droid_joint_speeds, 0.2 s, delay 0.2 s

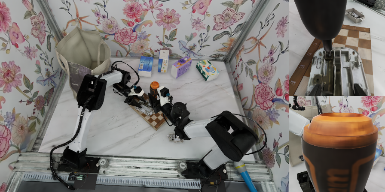R joints 40 90 24 68 2 0, 319 -40 181, 78 62 2, 62 -78 -1, 39. L joints -20 141 105 -72 64 109, 336 18 47, -43 -79 -44, -88 48 1, 43. Camera -150 -14 859, 55 2 -83, 4 -100 0

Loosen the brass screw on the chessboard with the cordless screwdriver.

[-0.58, 0.35, 0.42, -0.16, -1.72, -0.01, 1.00, 0.00, 0.00, 0.00, 0.00, 0.00, 0.00, 0.68]
